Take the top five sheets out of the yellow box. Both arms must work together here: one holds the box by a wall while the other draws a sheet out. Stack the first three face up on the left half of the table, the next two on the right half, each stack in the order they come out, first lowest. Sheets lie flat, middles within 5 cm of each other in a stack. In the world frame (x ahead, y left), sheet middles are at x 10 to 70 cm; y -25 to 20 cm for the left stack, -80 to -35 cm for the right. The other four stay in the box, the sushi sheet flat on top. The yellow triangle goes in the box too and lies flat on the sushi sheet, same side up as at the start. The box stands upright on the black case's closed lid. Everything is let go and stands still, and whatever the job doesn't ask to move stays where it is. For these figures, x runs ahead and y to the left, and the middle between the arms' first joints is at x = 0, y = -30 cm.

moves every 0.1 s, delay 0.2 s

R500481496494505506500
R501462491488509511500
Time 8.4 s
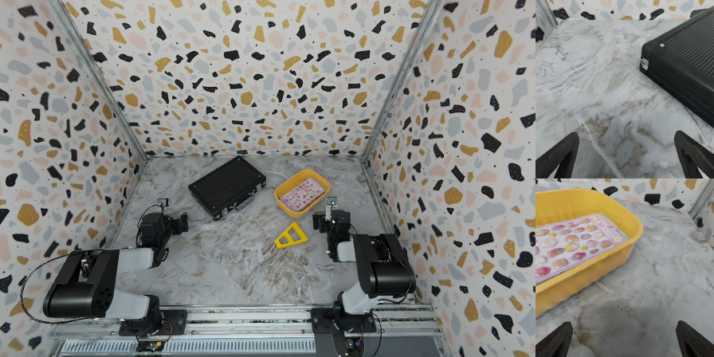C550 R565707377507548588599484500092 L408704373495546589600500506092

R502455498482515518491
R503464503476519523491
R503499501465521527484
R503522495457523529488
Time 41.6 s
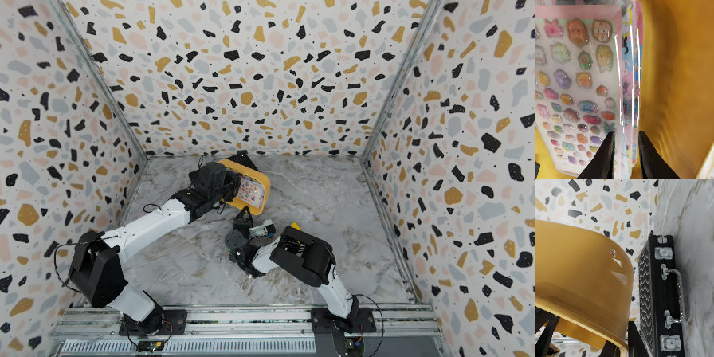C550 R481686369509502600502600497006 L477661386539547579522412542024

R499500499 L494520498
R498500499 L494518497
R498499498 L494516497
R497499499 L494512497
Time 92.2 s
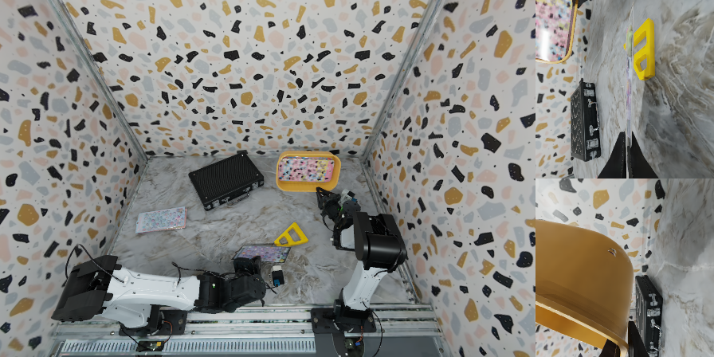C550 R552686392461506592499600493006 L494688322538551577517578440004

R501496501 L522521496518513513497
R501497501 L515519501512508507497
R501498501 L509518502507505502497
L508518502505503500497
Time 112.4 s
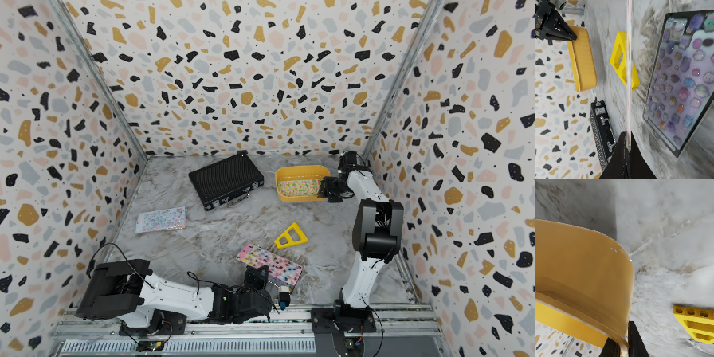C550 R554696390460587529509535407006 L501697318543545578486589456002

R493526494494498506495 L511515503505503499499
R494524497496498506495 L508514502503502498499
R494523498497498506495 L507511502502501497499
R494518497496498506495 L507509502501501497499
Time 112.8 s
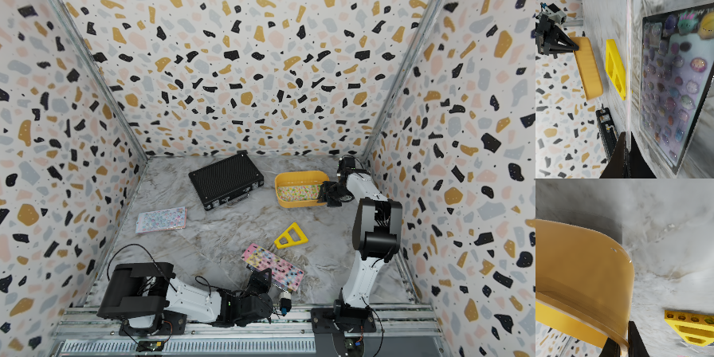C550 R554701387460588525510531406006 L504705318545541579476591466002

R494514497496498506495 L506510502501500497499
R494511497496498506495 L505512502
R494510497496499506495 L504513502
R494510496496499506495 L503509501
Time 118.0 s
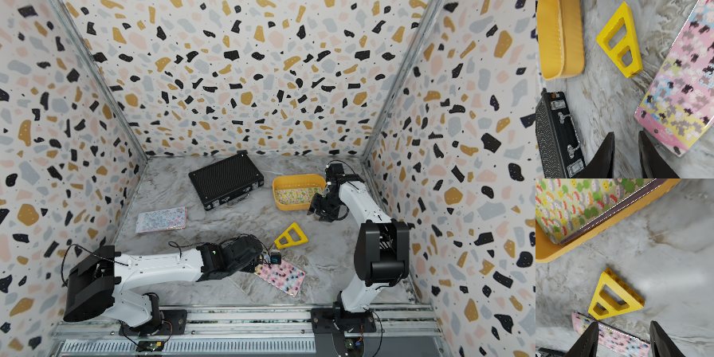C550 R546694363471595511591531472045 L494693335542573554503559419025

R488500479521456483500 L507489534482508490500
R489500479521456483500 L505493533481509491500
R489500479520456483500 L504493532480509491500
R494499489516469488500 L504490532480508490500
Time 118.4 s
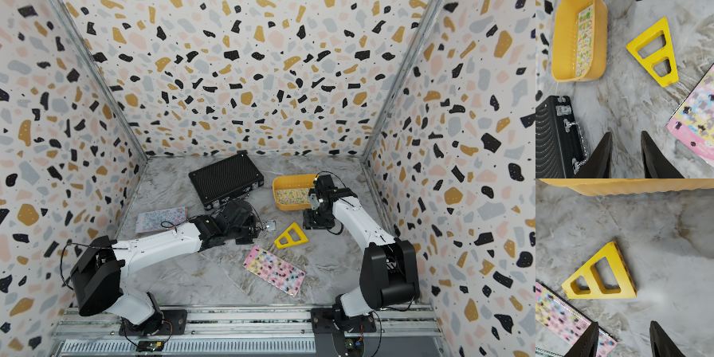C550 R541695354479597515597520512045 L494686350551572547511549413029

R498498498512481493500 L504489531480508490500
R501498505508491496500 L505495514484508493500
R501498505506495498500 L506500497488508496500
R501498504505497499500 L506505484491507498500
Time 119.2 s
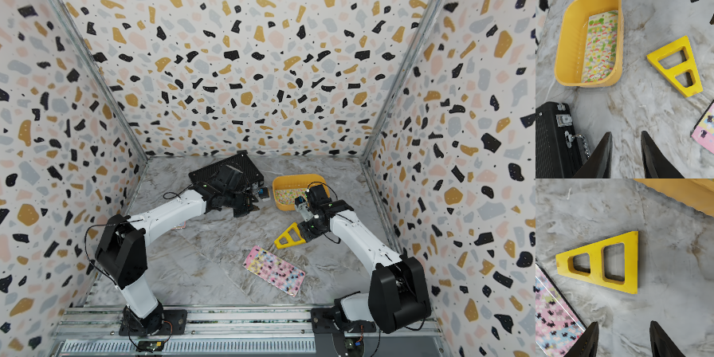C550 R539695348485596523587502549045 L492682369562573529513527405029

L504501496
L502500499
L501501500
hold
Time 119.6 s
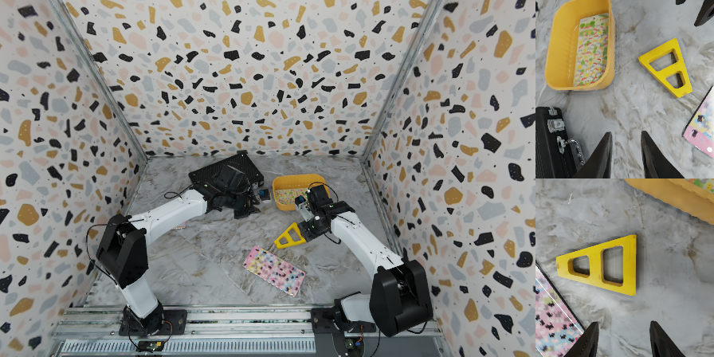C550 R539695349484595525587501550045 L494682366563573524510523403029

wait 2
R498509506
R496518513
R494525519
R493530523
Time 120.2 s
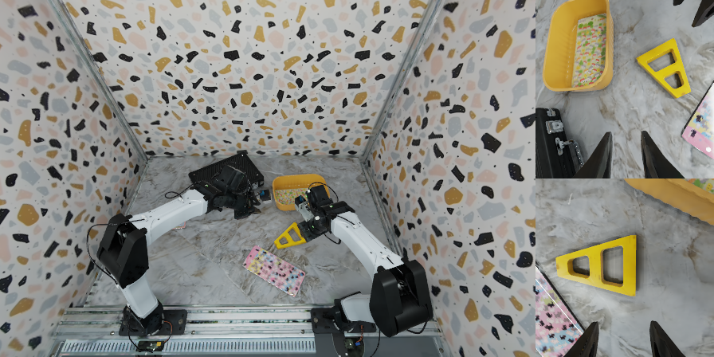C550 R538695349484595526587501550045 L494683366564574523509523403029

R493529524
R493527525
R494524520
R495521515
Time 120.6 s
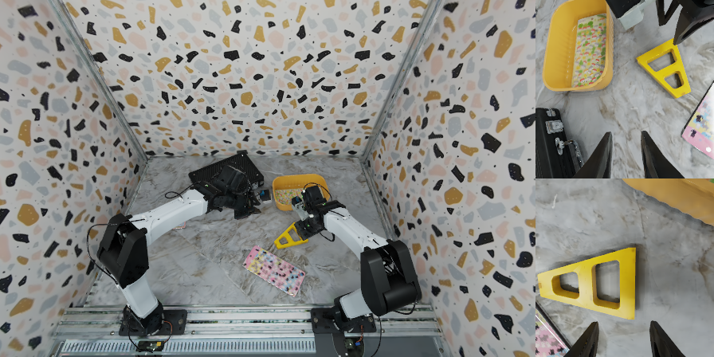C550 R537704354485596524587501550045 L494683366564574523509523403029

R496519511
R496519509
R497518507
R499517504
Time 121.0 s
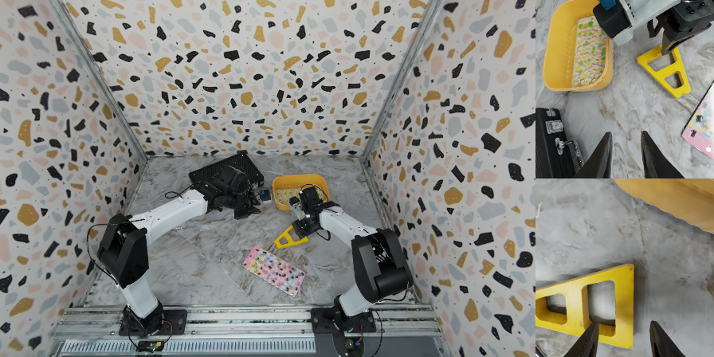C550 R535710358484596525587501550045 L494683366564574523509523403029

R499515503
R499515502
R499512502
R499509501
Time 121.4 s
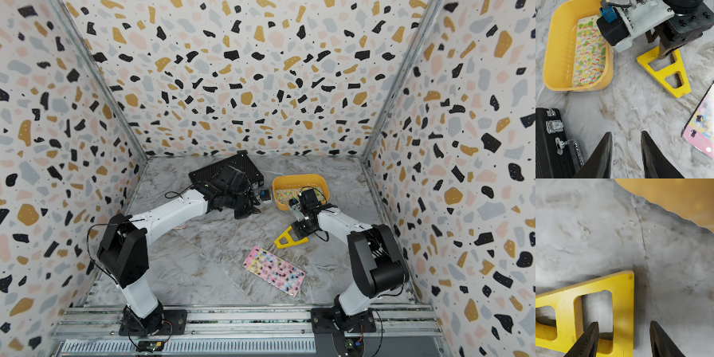C550 R535714359484595526586501550045 L494683366563574523509523403029

R499506501
R500506501
R500506500
R500506500
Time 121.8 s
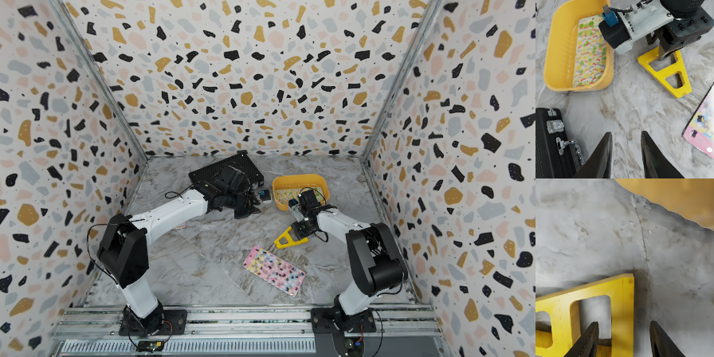C550 R535715360484595526586501550045 L494682366563574524509523403029

R500505499
R500503500
hold
hold
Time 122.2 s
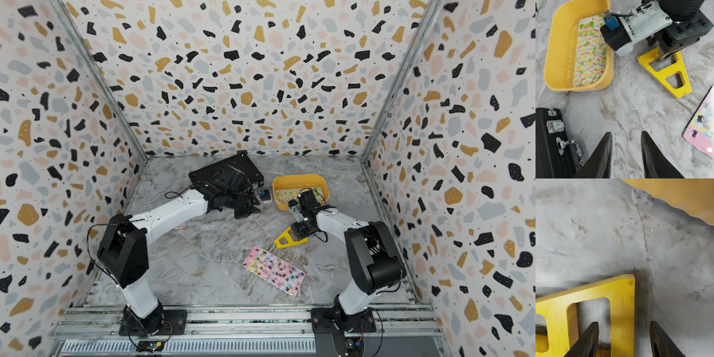C550 R535716360484596525586501550045 L494682366563574524509523403029

hold
R500500500500501500460
R500500500500501500460
R500500500500501500474
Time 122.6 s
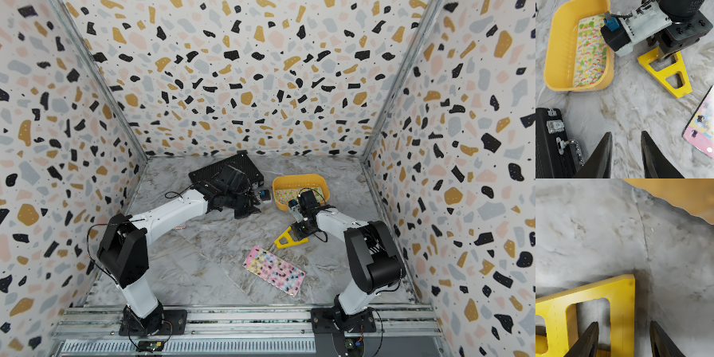C550 R535716360484596525587501550045 L494682366563574524509523403029

R499500500500500500481
R499500500500500500480
R499500500500500500480
hold
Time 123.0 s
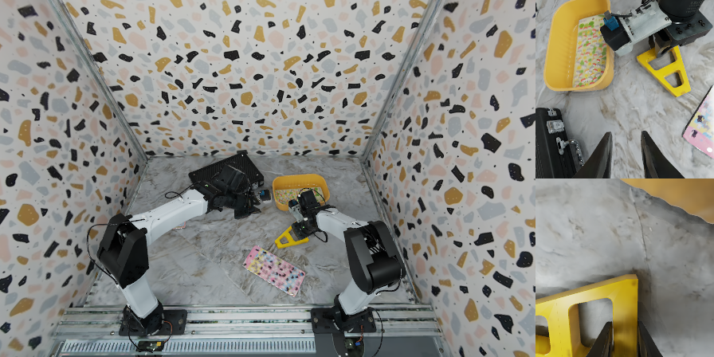C550 R535716360485596525587501549020 L494682366563574524509523403029

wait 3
R500488500
R500477500
R501464502
R501452505501501501490
R503444508502502501490
R506444508500503500490
R510453511499504500490
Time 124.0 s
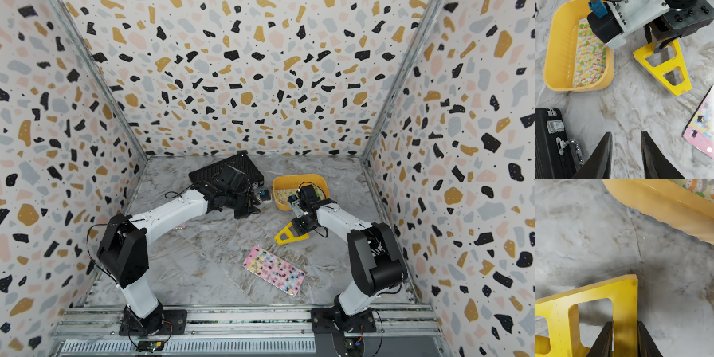C550 R535708362485596525587500549020 L494682366563574524509523403029

R515461514498506499490
R520476522497507499490
R521489529495508499490
R523497535495508499490
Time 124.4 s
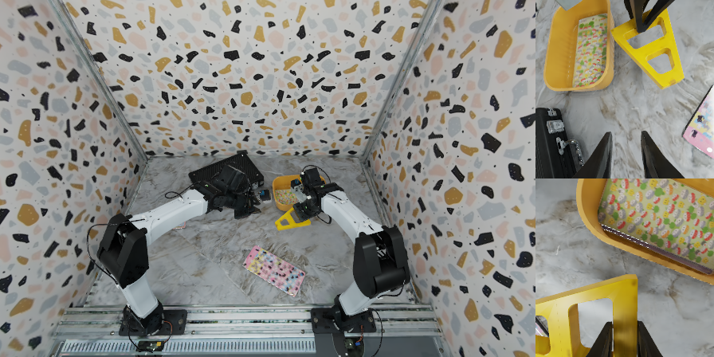C550 R536693369485594530589500546020 L494682366563574524509523403029

R522499538496507499490
R522496540498507500490
R521494542499507500490
R521494542499507500490
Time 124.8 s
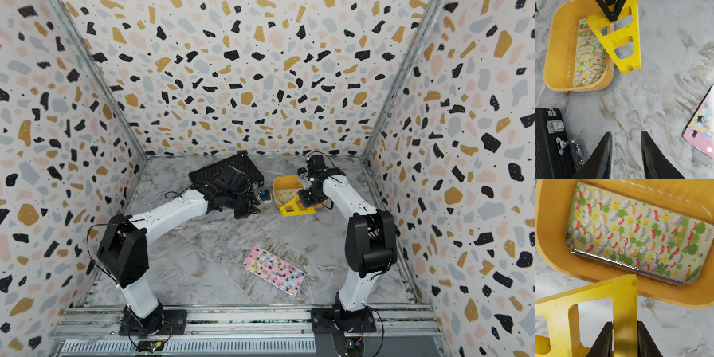C550 R541693380488596527592501538020 L494682366563574524509523403029

R521495542499507500490
R522496540499507500490
R523497539498508500490
R517497523497506500490
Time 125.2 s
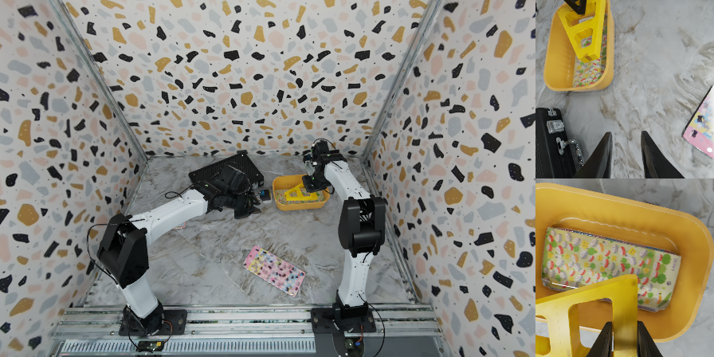C550 R547692398490595529595500530020 L494682366563574524509523403029

R511498508497504500490
R506499494496502500490
R504497493
R504496496
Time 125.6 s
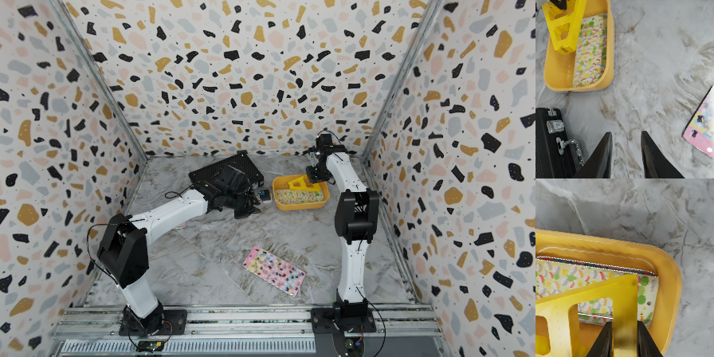C550 R552692407492595529597500525021 L494682366563574524509523403029

R503496498
R503495499
R501496500
R501497500
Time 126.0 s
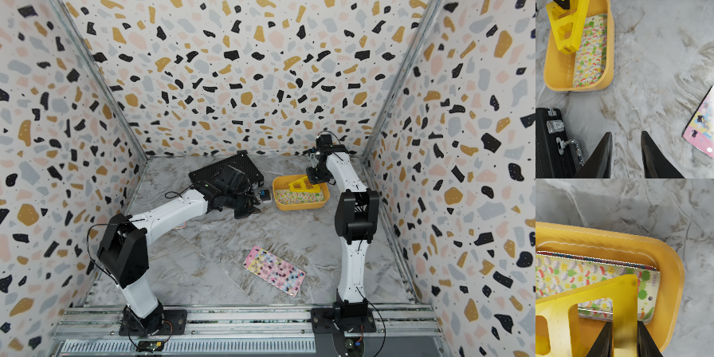C550 R552692406492596527597501525021 L494682366563574524509523403029

hold
hold
hold
R501498501
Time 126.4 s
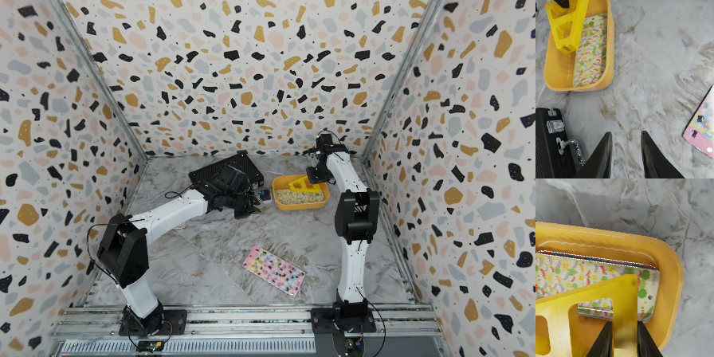C550 R552692405492596527597501524021 L494682366563574524509523403029

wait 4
R497508502
R495517504
R495524504
R495531503
R496534502
R496533503
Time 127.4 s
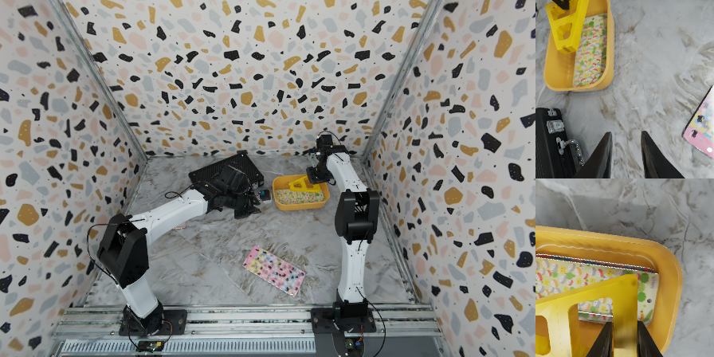C550 R552694406492596528597501524021 L494682366563574524509523403029

R496533503
R496533503
R496530502
R496527502
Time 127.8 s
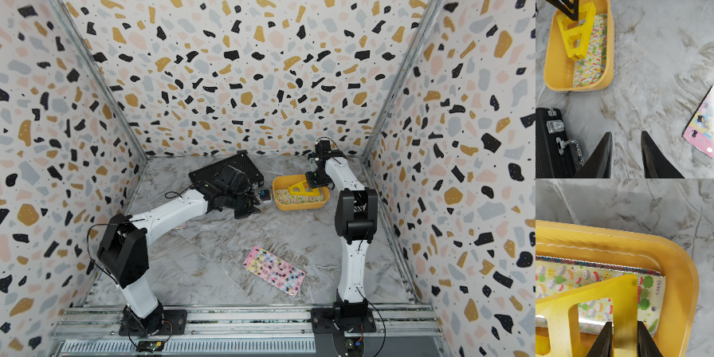C550 R552700406492596528597501523021 L494682366563574524509523403029

R496525501
R497523501
R497524499
R497525498
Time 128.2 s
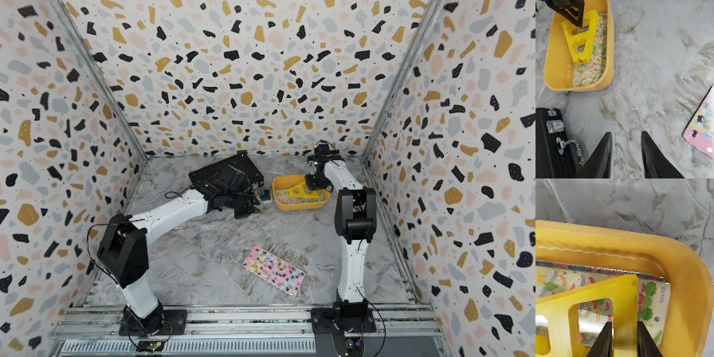C550 R552705407492595529597501523021 L494682366563574524509523403029

R497523498
R497520498
R497517498
R497516497
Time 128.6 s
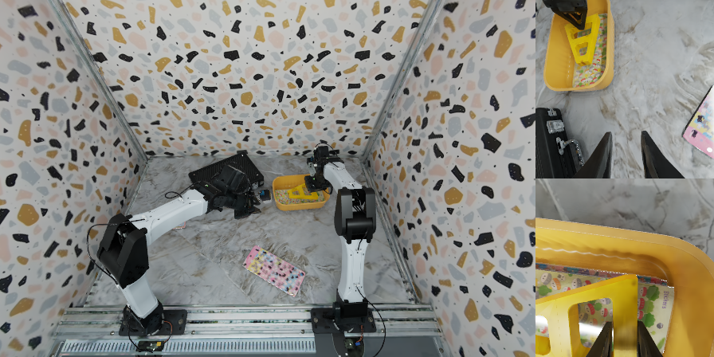C550 R552707407492595529597501523021 L494682366563574524509523403029

R497516496
R497516496
R497513496
R497508498
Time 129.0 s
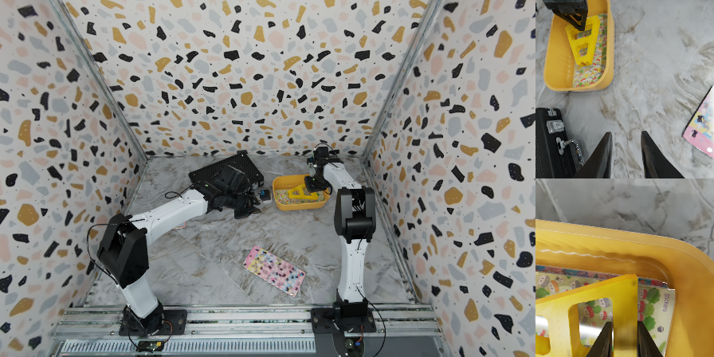C550 R552709407492595529597501523021 L494682366563574524509523403029

R498503500
hold
hold
hold
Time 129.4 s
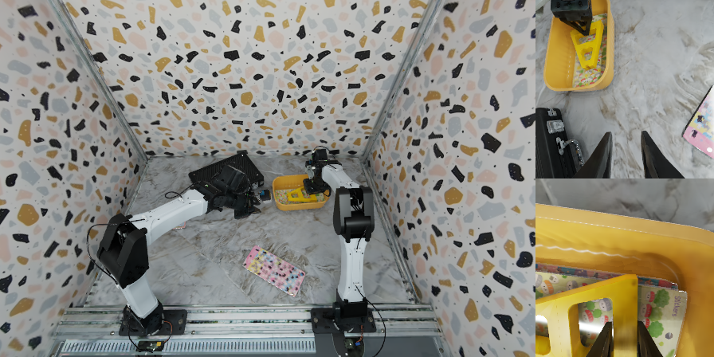C550 R551712407492596528597501524021 L494682366563574524509523403029

hold
R500499500500499500514
R500499500500499500511
R500500500500499500509
hold
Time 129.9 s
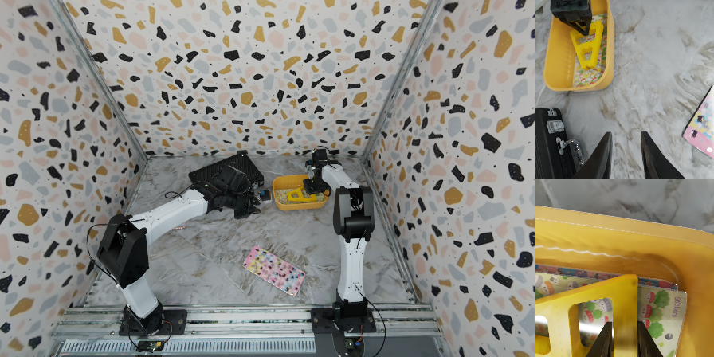C550 R551712407492596528597501524026 L494682366563574524509523403029

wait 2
R501493500
R500487500
R500479499
R501471499
R502460495
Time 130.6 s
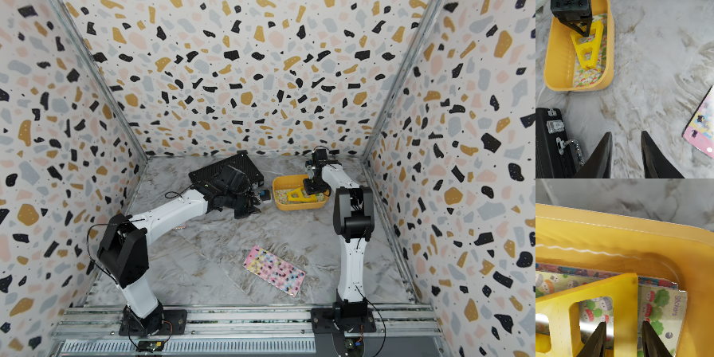C550 R551711406492596527597501524031 L494682366563574524509523403029

R503452491
R504444487
R505437486
R513436482 L510504507501500499500
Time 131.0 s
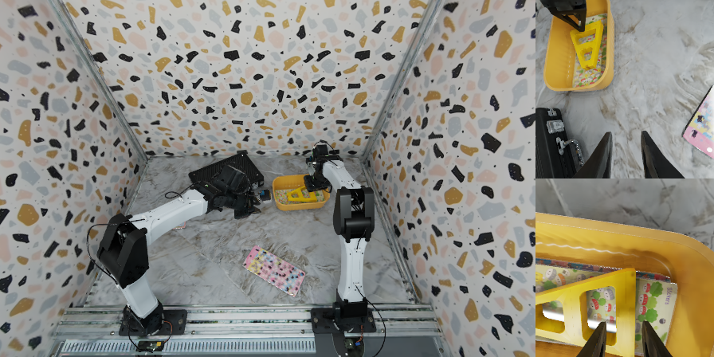C550 R552705406492596525597501524031 L494682366563574524509523403029

R521440477 L520509513
R535451470 L530513520502500499500
R545458466 L535510525504499499500
R549464462 L535504527505498498500
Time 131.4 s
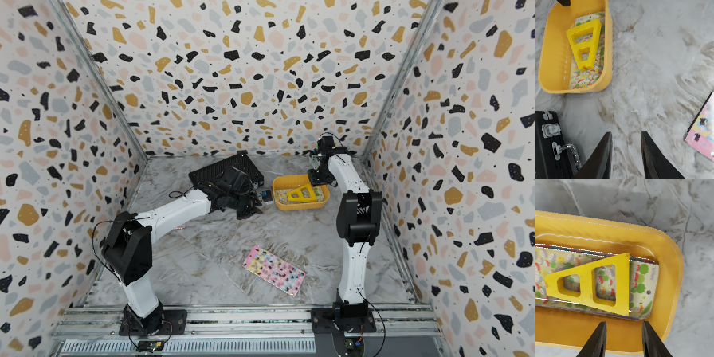C550 R553693403493596527597501525031 L496685367563574523509523403029

R548469460 L534501528506497497500
R545471461500497501500 L533501528505497497500
R543471462501496501500 L533504528505497497500
R525477471501496502500 L523501521504497498500
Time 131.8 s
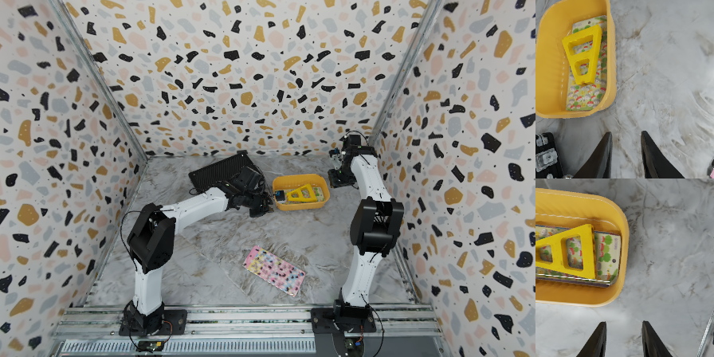C550 R573683393494596527598500521031 L508692374563574523507524403029

R509483481501495502500 L512497514503497498500
R496488489501495502500 L504492508502498498500
R490491492501495503500 L503488507502498498500
R491490493501497502500 L503488508502498498500
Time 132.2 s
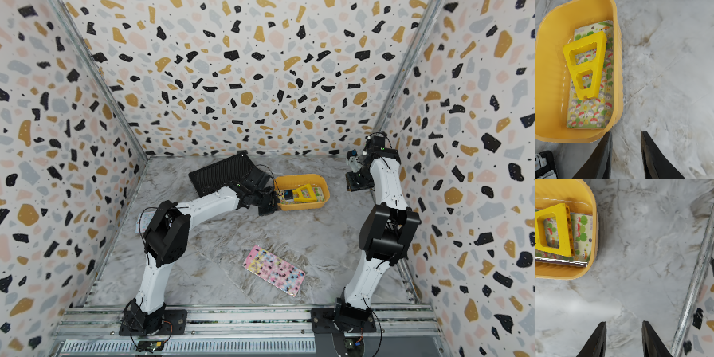C550 R584679387495596527598499521031 L514696377563574525507526404029

R492490493501498502500 L502489507502498498500
R494490494 L501493505
R496492496 L499498503
R498496497 L499499502
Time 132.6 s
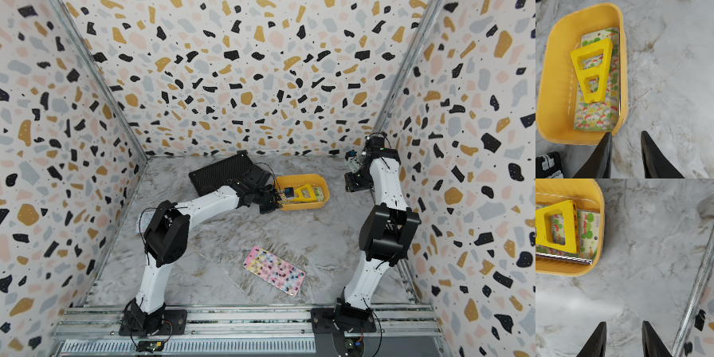C550 R582678386493596527597501524031 L515693379564572526509527404029

hold
R500502500
hold
hold
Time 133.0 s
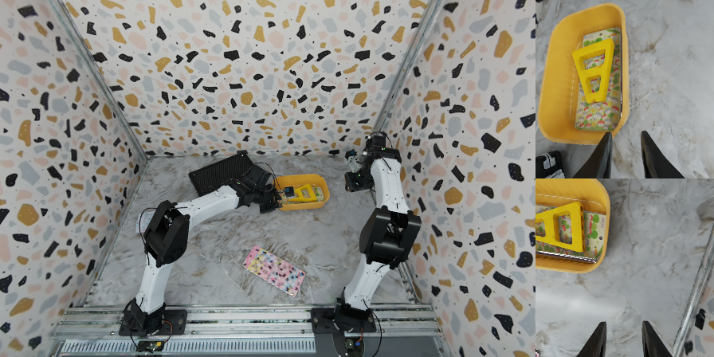C550 R582676385492596528597501524031 L515693379564572527509528404029

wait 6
L511507502
L522513504499500499500
L530520505498499498500
L534525503498499498500
L531523500
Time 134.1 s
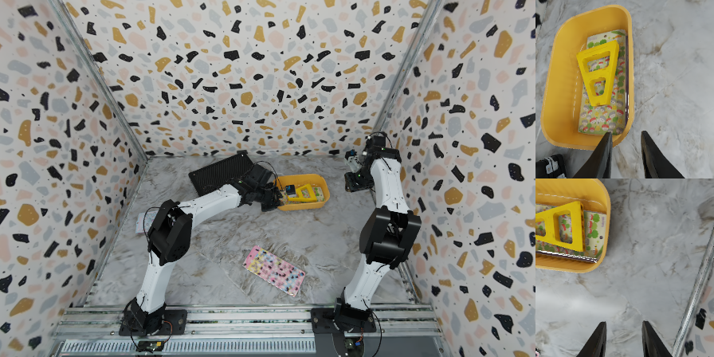C550 R581676385492596528597501524031 L518694382564571528511528405029

L527517502
L521511504
L519509506
L516510505
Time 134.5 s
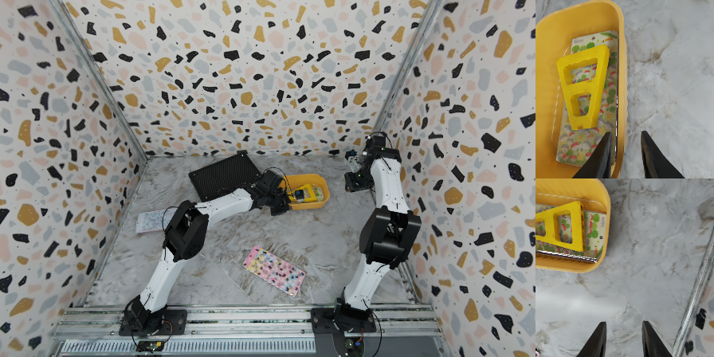C550 R581676385492596528597501524031 L526703382564572526511525404029

L516511502
L511509499
L509505497
L507501496
